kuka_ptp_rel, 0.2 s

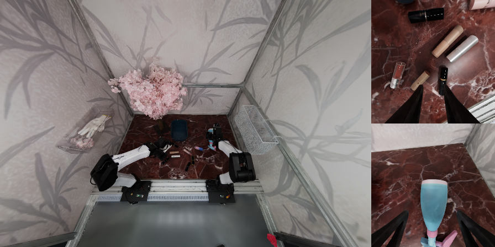R joints 4 84 43 -3 9 9, 393 -306 108, 73 -12 -68, -15 -99 0, 93. L joints -40 80 48 -42 -2 1, 214 128 69, 23 -15 -96, -65 -76 -4, 39. Camera -131 -36 899, 64 -2 -77, -1 -100 2

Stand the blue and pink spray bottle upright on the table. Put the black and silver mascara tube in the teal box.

R: PTP_REL {A1 -0.05, A2 -0.05, A3 0.17, A4 0.03, A5 0.04, A6 0.06}
L: PTP_REL {A1 -0.78, A2 -0.32, A3 0.21, A4 -1.20, A5 0.05, A6 -0.10}
L: GRIP(38.0)
